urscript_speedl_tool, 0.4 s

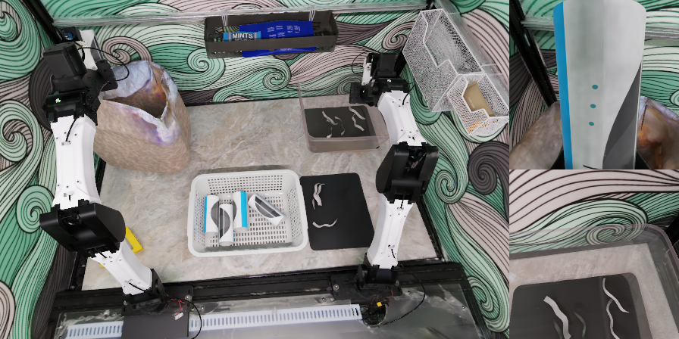R 351 734 703, 4 75 66, 100 0 -6, 52. L -422 523 603, -22 39 89, 97 -1 24, 39. Camera 919, -1 87 49, 100 2 0

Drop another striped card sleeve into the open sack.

speedl(in_tool([0.000, 0.000, 0.000, 0.00, 0.00, 0.00]), a=5) # right
rq_move(112) # right
speedl(in_tool([-0.001, 0.000, 0.000, 0.00, 0.00, 0.00]), a=5) # left
rq_move(150) # left
